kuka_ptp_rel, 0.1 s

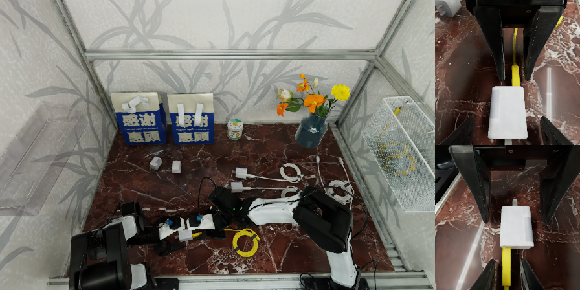R joints 58 118 66 1 -33 -35, 175 146 23, -18 74 -65, 97 24 0, 28. L joints 18 79 20 -35 53 94, 168 214 21, 19 -78 -59, -97 -24 1, 72. Camera -111 84 875, 63 -1 -77, 0 -100 1

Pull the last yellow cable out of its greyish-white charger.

R: GRIP(28.3)
L: GRIP(72.4)
